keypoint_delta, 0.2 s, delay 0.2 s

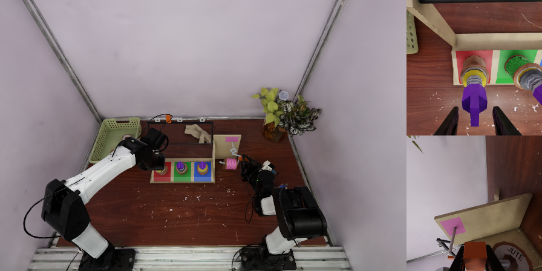R 178 765 488, -26 15 95, -14 97 -19, 20. L -211 742 444, 0 94 34, 100 0 -1, 40. Camera 900, -1 77 63, 100 1 0

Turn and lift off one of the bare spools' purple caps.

R501501503497520496503482503 L500499500495501499504501499
